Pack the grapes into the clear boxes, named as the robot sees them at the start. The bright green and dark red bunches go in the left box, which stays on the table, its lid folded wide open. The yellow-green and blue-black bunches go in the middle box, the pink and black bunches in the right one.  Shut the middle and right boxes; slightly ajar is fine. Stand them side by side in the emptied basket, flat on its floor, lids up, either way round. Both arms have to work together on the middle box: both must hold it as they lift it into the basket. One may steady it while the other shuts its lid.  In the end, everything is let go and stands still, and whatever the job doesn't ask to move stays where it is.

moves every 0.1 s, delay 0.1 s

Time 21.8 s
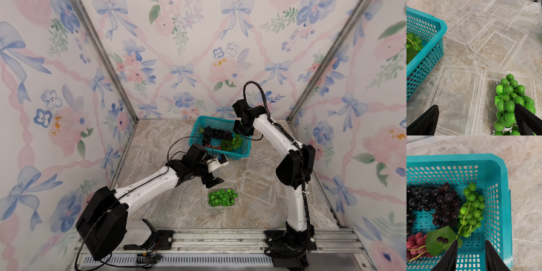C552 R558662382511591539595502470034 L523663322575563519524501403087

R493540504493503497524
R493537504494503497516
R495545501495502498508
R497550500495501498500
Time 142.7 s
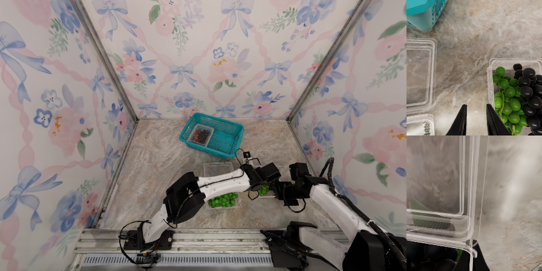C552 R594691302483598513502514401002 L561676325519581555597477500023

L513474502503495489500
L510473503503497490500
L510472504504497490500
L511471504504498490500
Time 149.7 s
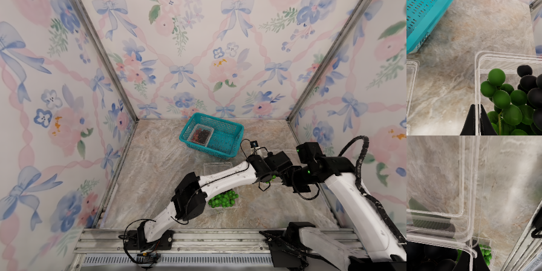C552 R591659308489598517503518402002 L569660334525575561594467502004

R469492529501502503500 L470487528
R470493532502502503500 L471487531503502499497
R472493532503502502500 L473486531503502499497
R471493535504502502500 L472486534504502499497
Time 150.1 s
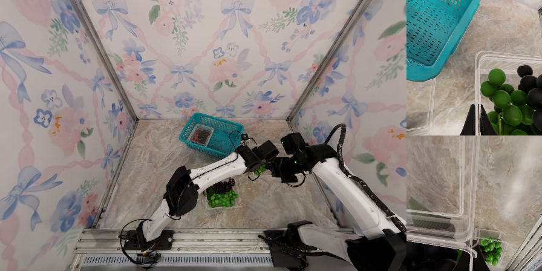C552 R581659318487598515503516401002 L558660344523577560595469504004

R471492535504502502500 L471485535504502499497
R472492533504501502500 L472485532504501498497
R471492535505501502500 L471485533504501498497
R470492535504501502500 L471485534504501498497
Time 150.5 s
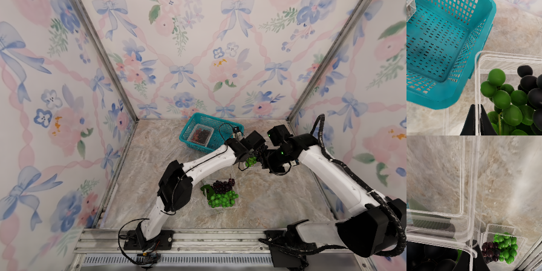C552 R573659328486598516503516401002 L550660353523577560595469503004

R471492534504501502500 L472485532504501498497
R469492535504501502500 L470485534504501498497
R469492535504501502500 L470486534504501498497
R471492533504501502500 L472485531504501498497
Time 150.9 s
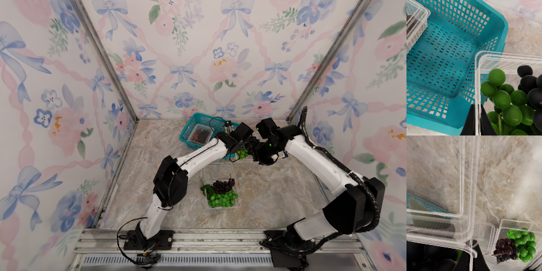C552 R564659338486598516502517401002 L542660364523576560595470503004

R470492533504501502500 L470485532504501498497
R470492533504501502500 L470486532504501498497
R471492532503501502500 L472487530503502498497
R471493533503501502500 L472487532503502498497
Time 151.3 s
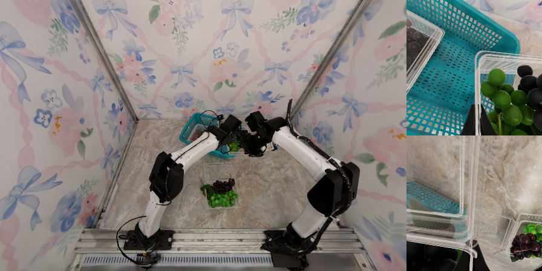C552 R555659349485597518503518402002 L533659374522576562595470503004

R473493531503501502500 L475488531503502498497
R476493530503502501500 L478488530503502498497
R485495520 L487492522502503498497
R488497516 L490495518501503497497
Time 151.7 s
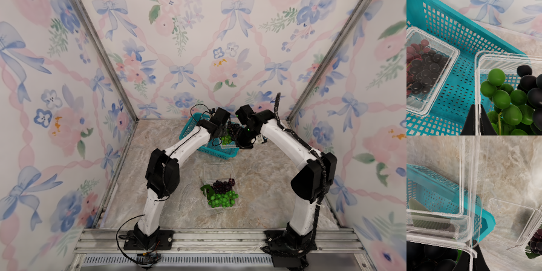C552 R547658357483597520504521402002 L525657383521574563596471503004

R490498514 L492496515501503497497
R489497515 L491495516501502497497
R490498515 L491494515
R493498512 L494495513
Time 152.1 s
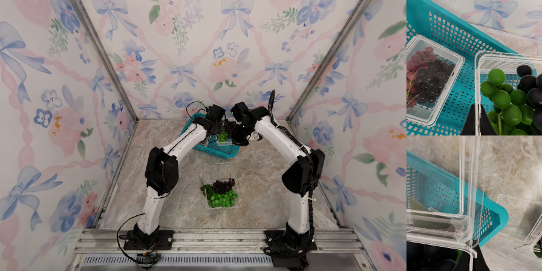C552 R543658362484597520503520402002 L521657388522574563595470502004

R494498510 L495495510
R494498509 L495495510
R494498509 L495495510
R494498509 L495495510
